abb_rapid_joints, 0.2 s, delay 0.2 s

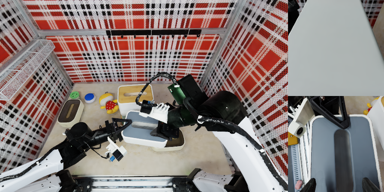R joints 37 75 106 -90 -22 -37, 159 -104 370, 16 60 -79, 98 -20 5, 64. L joints -47 58 31 28 22 91, 192 -2 301, 35 -94 2, 2 -1 -100, 60. Camera -53 -65 795, 64 0 -77, -1 -100 -1
T_ROB_R: MoveAbsJ [37.4,74.6,105.5,-90.0,-22.4,-36.5], vmax, fine, tool0;
T_ROB_R: g_MoveTo 63.8;
T_ROB_L: MoveAbsJ [-47.2,57.9,30.7,28.4,21.7,90.6], vmax, fine, tool0;
T_ROB_L: g_MoveTo 59.6;

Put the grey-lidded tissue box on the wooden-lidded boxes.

T_ROB_R: MoveAbsJ [30.1,68.7,99.8,-87.9,-25.4,-44.8], vmax, fine, tool0;
T_ROB_R: g_MoveTo 70.4;
T_ROB_L: MoveAbsJ [-33.7,46.0,22.9,21.9,35.4,92.4], vmax, fine, tool0;
T_ROB_L: g_MoveTo 54.3;
